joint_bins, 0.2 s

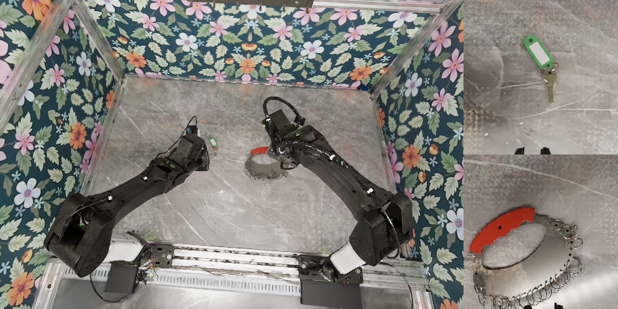R joints 33 100 83 -58 16 54, 342 -135 145, 34 -9 -94, -38 -93 -4, 12. L joints -28 86 45 -12 -6 -30, 335 144 91, 57 -19 -80, -2 -98 22, 11. Camera -2 16 884, 41 2 -91, 7 -100 0

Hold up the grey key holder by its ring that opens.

126 129 127 130 127 127 31 128 131 129 130 129 129 29
